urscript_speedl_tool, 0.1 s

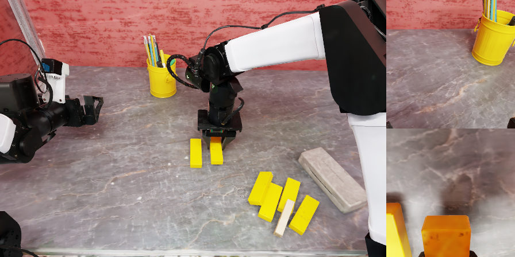R 69 462 439, 0 100 -1, 100 0 -1, 29. L -269 378 504, 22 30 93, 97 -11 -20, 90. Camera 495, 2 68 73, 100 -2 0

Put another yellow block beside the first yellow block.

speedl(in_tool([0.005, -0.004, 0.025, 0.00, 0.00, 0.03]), a=5) # right
rq_move(202) # right
speedl(in_tool([0.000, 0.000, 0.000, 0.00, 0.00, 0.00]), a=5) # left
rq_move(0) # left
